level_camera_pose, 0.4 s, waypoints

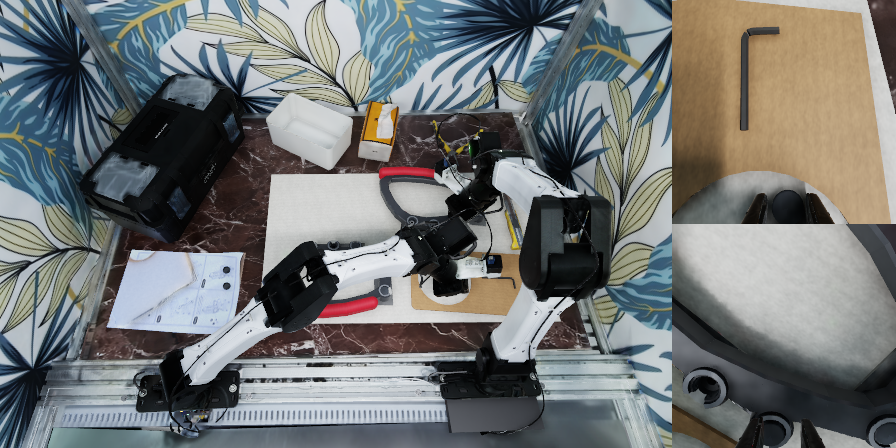R 286 824 494, -11 98 16, 83 0 56, 23. L 288 865 328, 63 78 -6, -8 -1 -100, 24. Camera 887, -1 87 49, 100 1 0
R572706374489598516583500556023 L572716332563578494492499400024

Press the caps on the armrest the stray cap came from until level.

R572706370501600498583501555023
